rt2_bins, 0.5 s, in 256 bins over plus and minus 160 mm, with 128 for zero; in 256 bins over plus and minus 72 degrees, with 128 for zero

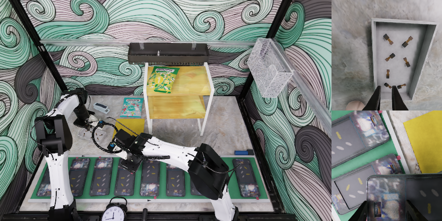R 231 92 103, 18 30 -94, 93 -37 6, 58. L 460 356 45, -2 0 -100, -95 32 2, 16. Camera -130 -60 887, 65 -1 -76, 0 -100 1

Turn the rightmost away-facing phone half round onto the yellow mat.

0 224 132 105 129 129 137 210 128 128 128 128 128 128 208
